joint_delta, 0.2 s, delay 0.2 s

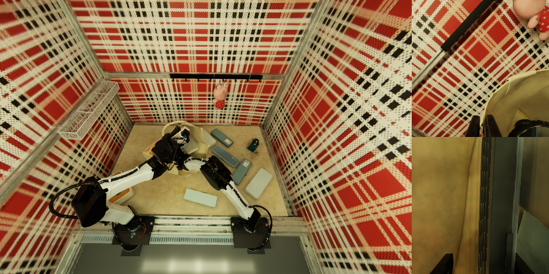R joints 51 141 100 26 21 80, 473 175 115, 86 45 -25, -9 -36 -93, 50. L joints -40 83 53 36 -33 48, 397 86 338, 99 -14 7, -5 -71 -71, 5. Camera -121 -65 895, 64 0 -77, 1 -100 1

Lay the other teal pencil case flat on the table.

R497509495501497498473 L495502495494510496495
